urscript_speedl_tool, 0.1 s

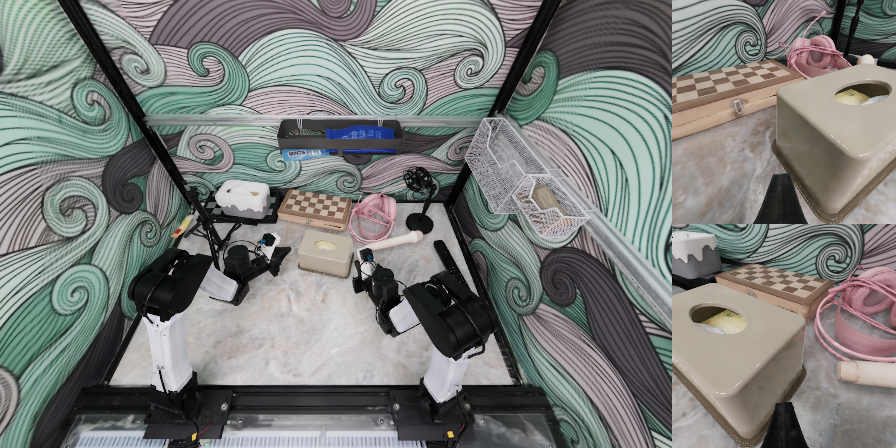R 72 721 441, -37 29 88, 92 0 38, 0. L -169 727 500, 70 20 69, 70 1 -72, 0. Camera 799, 0 76 65, 100 0 0

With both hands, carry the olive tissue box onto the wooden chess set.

speedl(in_tool([-0.003, 0.000, -0.003, 0.00, 0.00, 0.00]), a=5) # right
rq_move(255) # right
speedl(in_tool([0.000, 0.000, 0.000, 0.00, 0.00, 0.00]), a=5) # left
rq_move(255) # left
